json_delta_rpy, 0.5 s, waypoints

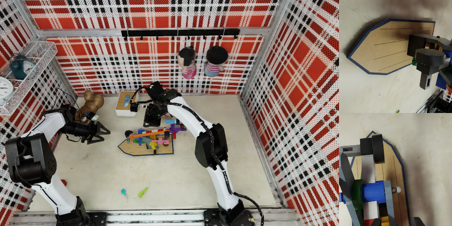R 391 48 179, 8 56 -83, 100 -7 5, 28. L 343 249 141, 14 -73 -67, 11 -66 75, 58. Camera -133 -64 879, 64 0 -77, -1 -100 -1

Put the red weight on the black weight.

{"right": {"position": {"x": 0.1, "y": 0.3, "z": -0.2}, "grip": 0.31}, "left": {"position": {"x": -86.2, "y": 86.1, "z": -20.2}, "rotation": {"roll": 17.4, "pitch": 7.8, "yaw": 12.5}}}
